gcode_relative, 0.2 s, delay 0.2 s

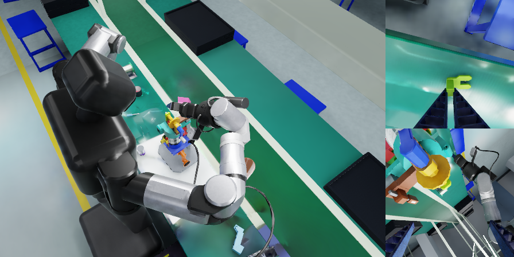R 311 -6 427, -24 75 -62, -78 23 58, 102. L 121 406 22, -2 1 -100, -26 96 1, 9. Camera 26 -536 1228, 29 45 -84, 83 -55 0

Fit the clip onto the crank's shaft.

T1 G91 G1 X0.0 Y0.0 Z0.0 A0.0 B0.0 C0.0 S102.4
T2 G91 G1 X0.0 Y-0.2 Z24.8 A0.0 B0.0 C0.0 S0.0
